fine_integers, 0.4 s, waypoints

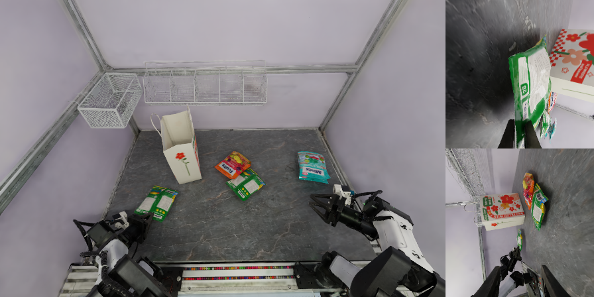R 212 -278 169, 62 74 -27, -19 -19 -96, 45. L 209 354 46, 78 -30 -55, 52 -18 84, 10. Camera -47 58 792, 64 -1 -77, -2 -100 0
21158,-27774,16868,-17507,6540,-4690,4483,20945,35404,4573,18306,12774,6774,991

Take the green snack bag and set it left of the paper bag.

21319,-28142,16924,-17381,6887,-4481,4578,20951,35355,4601,18281,12749,6766,0
